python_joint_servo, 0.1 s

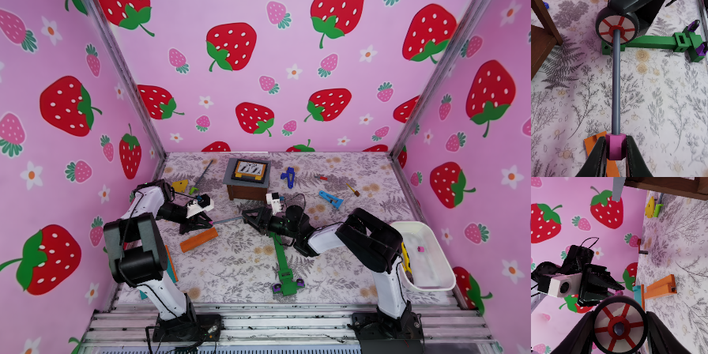R joints 47 119 53 61 -24 79, 317 127 134, 34 94 -6, 11 -10 -99, 49. L joints 16 100 71 -71 46 100, 298 264 124, 5 -73 -68, -99 -15 8, 17. Camera -122 61 885, 64 0 -77, -1 -100 -1
right.servo_j([0.818, 2.077, 0.921, 1.060, -0.413, 1.386])
right.gripper.move(0.049)
left.servo_j([0.282, 1.748, 1.237, -1.238, 0.801, 1.745])
left.gripper.move(0.017)

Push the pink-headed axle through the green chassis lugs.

right.servo_j([0.823, 2.075, 0.929, 1.042, -0.407, 1.381])
right.gripper.move(0.007)
left.gripper.move(0.000)
